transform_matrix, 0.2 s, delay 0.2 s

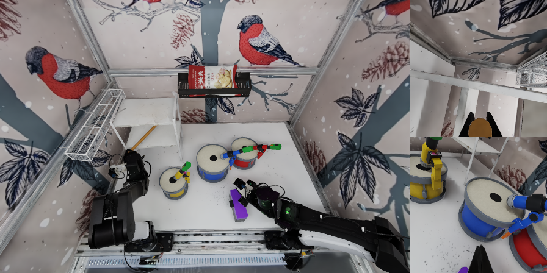R 198 -74 171, 72 60 -35, 69 -64 32, 0. L 369 442 189, 81 57 -17, 9 16 98, 13. Camera -124 59 879, 65 -1 -76, -1 -100 0
right matrix: 0.034 0.693 0.720 0.198 0.479 -0.644 0.597 -0.074 0.877 0.325 -0.354 0.171; gripper: 0.000
left matrix: -0.586 0.095 0.805 0.369 0.807 0.162 0.568 0.442 -0.077 0.982 -0.171 0.189; gripper: 0.013

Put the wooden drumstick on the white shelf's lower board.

right matrix: 0.034 0.692 0.721 0.198 0.480 -0.644 0.596 -0.074 0.877 0.326 -0.354 0.171
left matrix: -0.585 0.094 0.806 0.377 0.807 0.164 0.567 0.439 -0.079 0.982 -0.172 0.181; gripper: 0.000
